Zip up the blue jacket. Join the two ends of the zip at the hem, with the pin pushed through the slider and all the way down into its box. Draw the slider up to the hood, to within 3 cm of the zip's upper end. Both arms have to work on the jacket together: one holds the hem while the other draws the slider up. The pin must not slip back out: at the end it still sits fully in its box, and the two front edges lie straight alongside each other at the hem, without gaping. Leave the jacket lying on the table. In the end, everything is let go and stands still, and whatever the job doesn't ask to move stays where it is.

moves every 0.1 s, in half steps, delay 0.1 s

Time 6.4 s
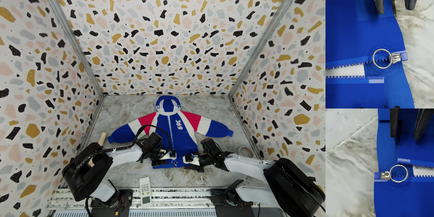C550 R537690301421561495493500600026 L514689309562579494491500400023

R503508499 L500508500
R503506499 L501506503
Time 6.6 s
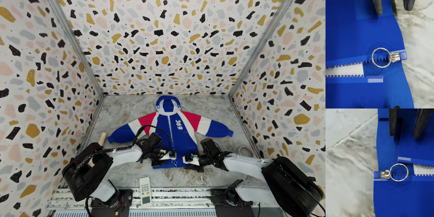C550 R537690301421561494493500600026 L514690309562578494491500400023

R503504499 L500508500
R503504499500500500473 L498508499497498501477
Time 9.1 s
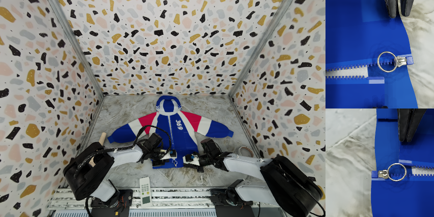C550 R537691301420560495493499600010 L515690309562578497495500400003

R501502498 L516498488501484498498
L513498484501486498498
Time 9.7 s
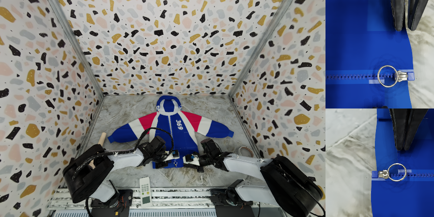C550 R537691301420560495493499600010 L518690308562578503505500400003

L498498487
L498498487
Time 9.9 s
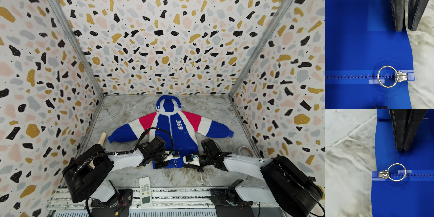C550 R538691301420560495493499600010 L518690308563578503505500400003

L497498489
L498498492
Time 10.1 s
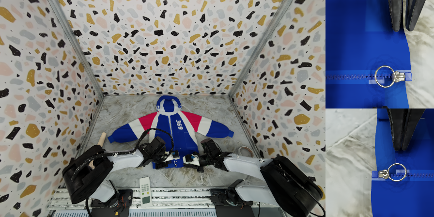C550 R538691301420560495493499600010 L518690307563578503505500400003

L499498497
hold
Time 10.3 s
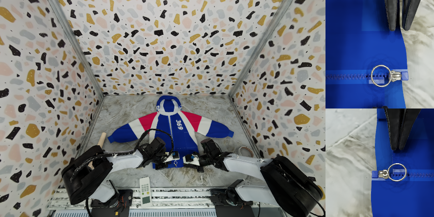C550 R538691301420560495493499600010 L518690307563578503504500400003

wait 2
L500498496
L499498493
L501498487
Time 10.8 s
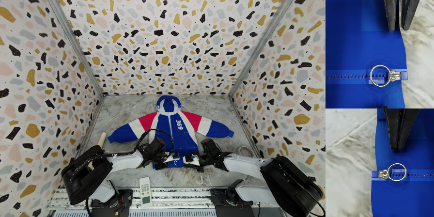C550 R538691301420560495493499600010 L517690306563578503504500400003

L502500485
L503500481
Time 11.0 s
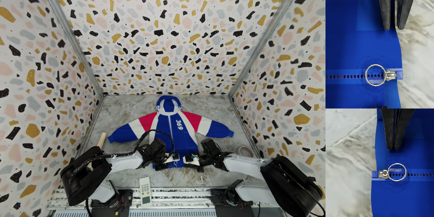C550 R538691301420560495493499600010 L517690305562578502503500400003

L505500482
L503500486
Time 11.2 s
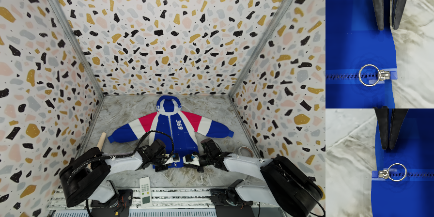C550 R538691301420560495493499600010 L518690304562578503504500400003

L503500486
L503502486
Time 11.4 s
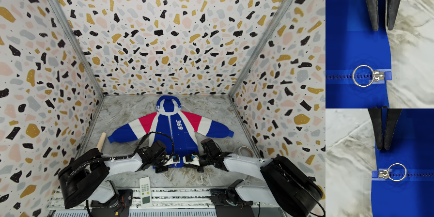C550 R538691301420560495493499600010 L518690303562578503504500400003

L502502488
L504500489
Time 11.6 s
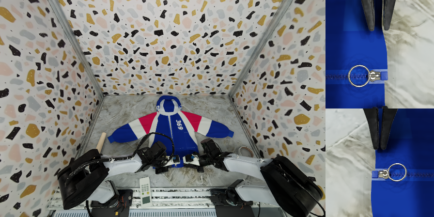C550 R538691301420560495493499600010 L518690302562578503504500400003

L504500489
L503500490
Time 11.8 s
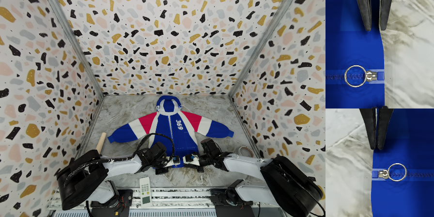C550 R538691301420560495493499600010 L518690301562578503504501400003

L502502492
L502500492
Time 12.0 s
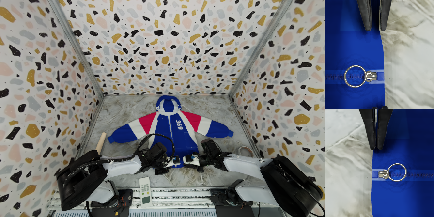C550 R538691301420560495492498600010 L518690301562578504505501400003

L502500492
L502502492
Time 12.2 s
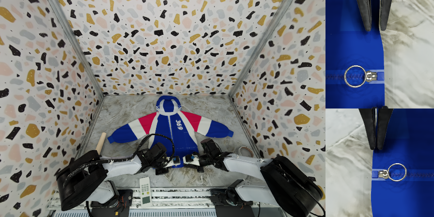C550 R538691301420560495492498600010 L518690301562578504505501400003

L502500492
L501500494
L501500494
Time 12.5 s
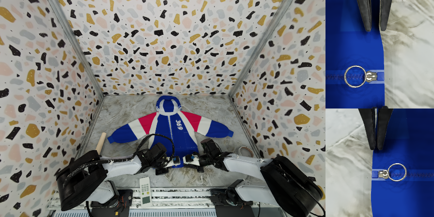C550 R538691301420560495492498600010 L518690301562578504505501400003

L501502494
L501500494
L501500494
L501500494
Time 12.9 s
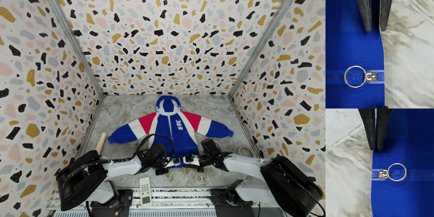C550 R538691301420560495492499600010 L518690301563578504505501400003

L500500496
L500502496
L500502496
L500500496
L500500496
L500500496
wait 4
L500500496500502500514
L500500496500502500508
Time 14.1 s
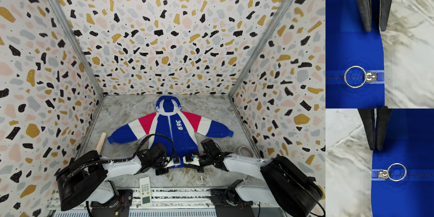C550 R538691301420560495493499600010 L518690300563578504505501400004

L501500498
L501500507
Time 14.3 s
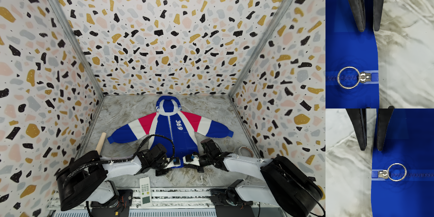C550 R538691301420560494492500600010 L518690299563578502503500400013

L501498507
L501498507
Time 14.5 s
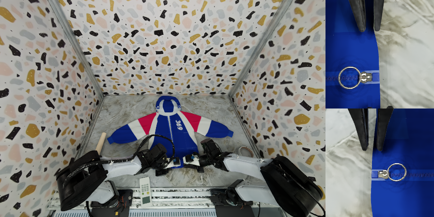C550 R538691300420560494492500600010 L518690299563578502503500400012

L501498507
L500488509
L500476509
L500470509501484498504
L502466513502470497500
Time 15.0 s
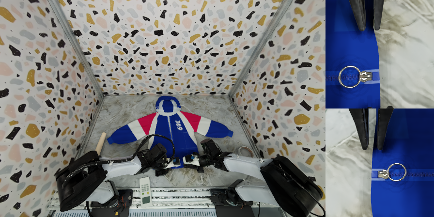C550 R537691300420560494492500600010 L518690299562578502503500400012

L506462515505448496508
L506462517507428495506
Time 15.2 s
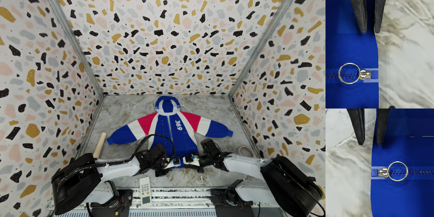C550 R537691300420560493492500600010 L518688298562578505508499400016

R503502504 L509458517507410492509
R503502506 L513454518509398489506
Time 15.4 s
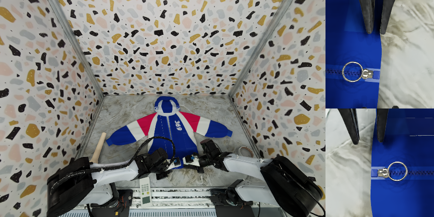C550 R537691300420560493491500600010 L518686296560579513521500402022

R502502505 L516458529512386486509
R502502505 L518458549518374485506
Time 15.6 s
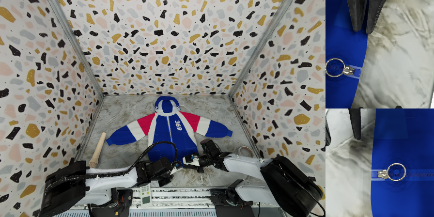C550 R537691300420560493491500600010 L518686290556581519535498406027

R503502504 L526456560522376480500
R503500504 L526460565524382477500
